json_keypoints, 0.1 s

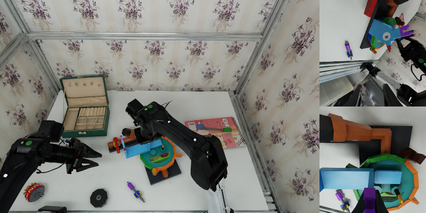R 310 -21 137, 16 5 -99, 35 -94 1, 8. L 188 163 205, 14 -77 -62, 60 -43 68, 31. Camera -113 -62 867, 65 -1 -76, 0 -100 2
{"right": {"points": [290.5, -27.3, 255.4, 305.3, -8.2, 137.0, 315.0, -34.5, 137.3]}, "left": {"points": [171.1, 256.3, 278.8, 203.8, 152.5, 222.2, 173.1, 174.3, 187.6]}}

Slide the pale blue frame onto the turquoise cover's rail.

{"right": {"points": [291.5, -29.5, 254.3, 307.6, -13.3, 136.1, 314.5, -32.0, 136.1]}, "left": {"points": [171.1, 256.3, 278.9, 203.7, 152.6, 222.2, 173.1, 174.3, 187.7]}}
